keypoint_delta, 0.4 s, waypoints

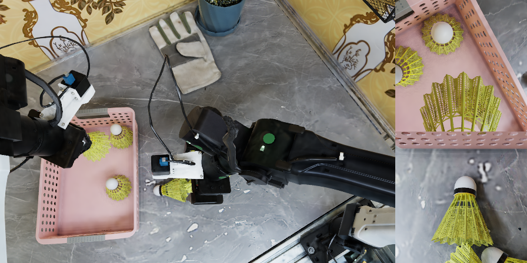R -13 612 112, -49 87 -8, -11 3 99, 82. L -219 536 165, 21 95 23, 90 -9 -42, 25. Camera 745, 0 95 33, 100 0 0

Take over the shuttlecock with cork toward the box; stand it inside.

R496495485521516507532513517 L507524512465513481475506477
